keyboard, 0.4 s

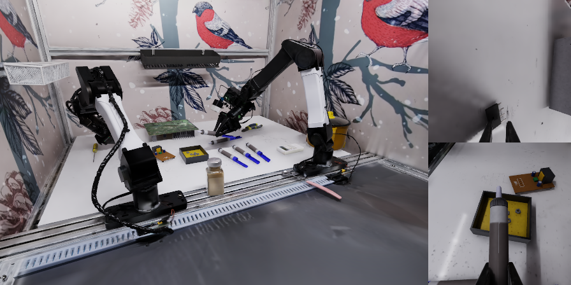R 12 302 874, -70 57 -44, -53 0 85, 18. L -429 369 952, 37 73 58, 70 -63 33, 15. Camera 390, 0 37 93, 100 0 0

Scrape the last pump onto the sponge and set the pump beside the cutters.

R> x18 L> a6 r14 s10 x1
